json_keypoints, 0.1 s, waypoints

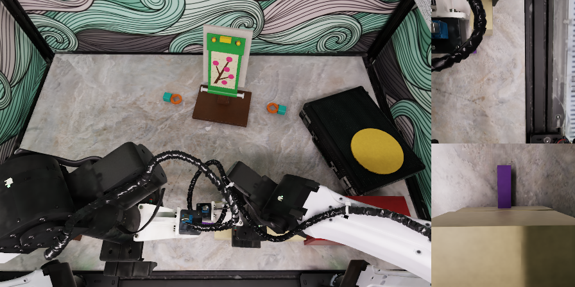R 148 -62 66, 6 28 -96, 100 -2 5, 82. L 92 95 223, 0 -31 -95, -100 3 -1, 94. Camera 11 -5 708, 47 -1 -88, 0 -100 1
{"right": {"points": [141.2, -95.0, 181.6, 96.9, -60.9, 63.8, 198.8, -62.8, 69.1]}, "left": {"points": [92.4, 131.7, 337.4, 35.6, 96.2, 222.8, 149.0, 93.4, 223.6]}}

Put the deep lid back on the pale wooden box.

{"right": {"points": [151.5, -94.6, 177.1, 122.2, -63.6, 60.8, 183.8, -63.8, 61.6]}, "left": {"points": [92.0, 131.4, 337.4, 34.7, 95.6, 222.7, 149.5, 93.2, 223.7]}}
